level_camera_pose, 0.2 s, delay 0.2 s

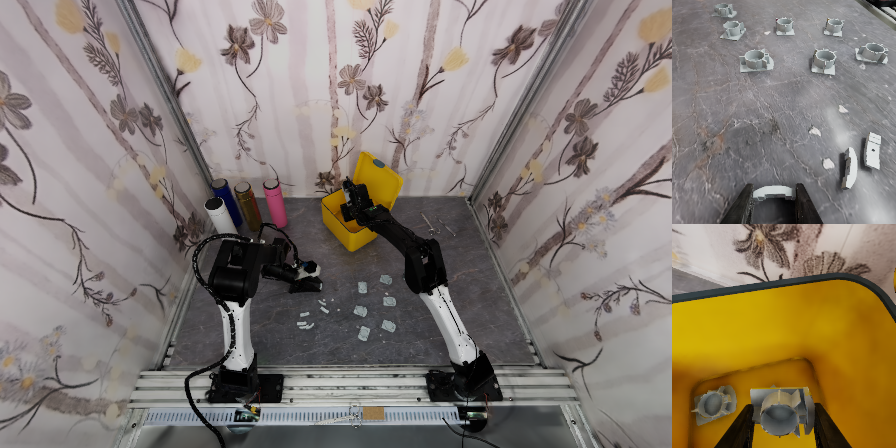R 56 818 755, -27 63 73, 92 -6 38, 41. L -57 882 440, 87 47 -16, -17 -2 -99, 28. Camera 897, 1 77 63, 100 -1 0
R514704439473563573592494538041 L486720360587547484483498401028

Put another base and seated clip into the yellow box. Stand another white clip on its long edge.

R514705439473563573592495538036 L485721361587547485483500401023
